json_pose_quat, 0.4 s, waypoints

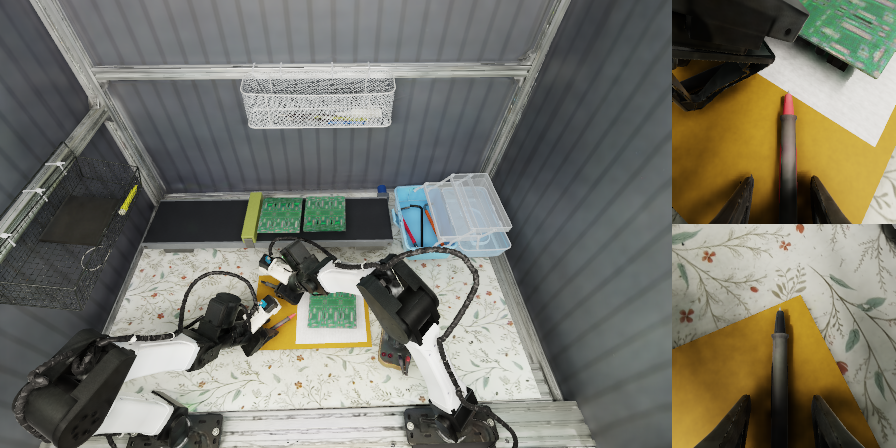R 355 95 22, 26 55 -79, 91 -42 0, 41. L 238 123 20, 42 -56 -72, -81 -58 -2, 38. Camera -118 -56 891, 63 -1 -78, -3 -100 -1
{"right": {"position": [0.355, 0.095, 0.022], "rotation": [0.173, -0.798, -0.508, -0.273], "gripper": 0.041}, "left": {"position": [0.238, 0.123, 0.020], "rotation": [0.164, 0.824, -0.426, 0.337], "gripper": 0.038}}

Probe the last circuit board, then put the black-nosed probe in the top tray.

{"right": {"position": [0.354, 0.094, 0.021], "rotation": [0.173, -0.799, -0.508, -0.272], "gripper": 0.042}, "left": {"position": [0.238, 0.121, 0.021], "rotation": [0.173, 0.822, -0.427, 0.335]}}
